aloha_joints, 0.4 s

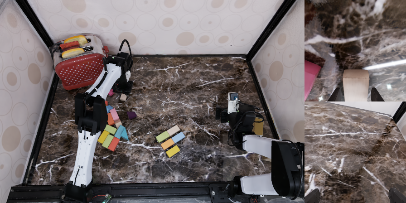R joints -4 88 22 37 3 -11, 376 -343 63, 86 -12 -49, -3 -98 19, 93. L joints -16 147 134 -77 0 -3, 478 172 22, 1 0 -100, -22 -97 0, 39. Camera -13 44 836, 48 -2 -88, -2 -100 1
[-0.271, 2.568, 2.343, -1.338, -0.003, -0.044, 0.42, -0.063, 1.537, 0.391, 0.638, 0.049, -0.190, 1.00]

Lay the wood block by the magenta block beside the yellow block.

[-0.272, 2.563, 2.319, -1.321, -0.003, -0.046, 0.43, -0.063, 1.537, 0.391, 0.638, 0.049, -0.190, 1.00]
